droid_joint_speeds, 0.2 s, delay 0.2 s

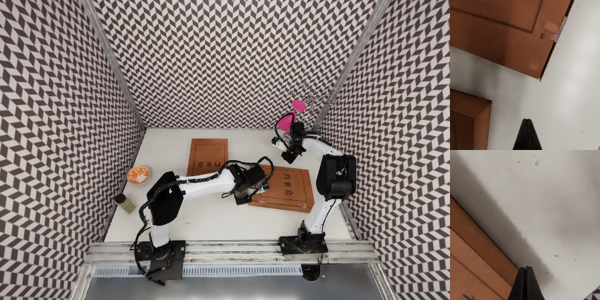R joints -1 105 81 -50 -3 -49, 405 -306 99, 27 4 -96, 71 -68 17, 0. L joints -65 105 84 -54 -7 17, 190 -50 111, 21 -17 -96, -97 -17 -18, 0. Camera -172 59 889, 63 -4 -78, -4 -100 2

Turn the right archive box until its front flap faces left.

[-0.32, 0.14, 0.14, -0.07, 0.04, -0.57, 1.00, -0.25, 0.47, 0.56, -0.15, -0.14, 0.14, 1.00]
